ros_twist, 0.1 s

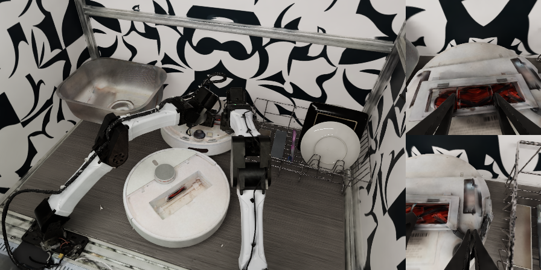R 582 -110 102, 61 14 -78, 20 -98 -3, 5. L 585 19 117, 77 13 -62, 10 -99 -8, 64. Camera -285 -271 892, 68 23 -69, 31 -95 0

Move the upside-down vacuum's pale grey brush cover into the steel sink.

right_twist: {linear: {x: 0.000, y: 0.000, z: 0.000}, angular: {x: 0.00, y: 0.00, z: 0.00}}
right_gripper: {position: 0.004}
left_twist: {linear: {x: 0.011, y: -0.008, z: 0.031}, angular: {x: -0.06, y: -0.09, z: 0.01}}
left_gripper: {position: 0.050}
